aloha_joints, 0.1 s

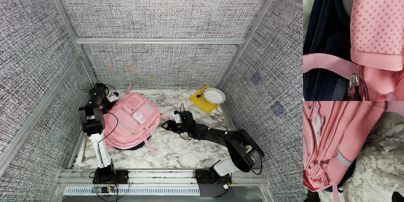R joints 30 88 39 8 -29 44, 288 -41 94, 32 75 -58, 15 -65 -75, 86. L joints 13 128 108 -59 6 48, 469 391 73, 20 -6 -98, -58 -81 -7, 5. Camera -127 65 886, 64 0 -77, 0 -100 0
[0.230, 2.230, 1.879, -1.033, 0.104, 0.837, 0.05, 0.530, 1.541, 0.681, 0.132, -0.506, 0.767, 0.94]

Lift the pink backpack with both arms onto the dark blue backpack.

[0.230, 2.230, 1.879, -1.033, 0.104, 0.837, 0.00, 0.497, 1.642, 0.557, 0.589, -0.539, 1.031, 0.95]
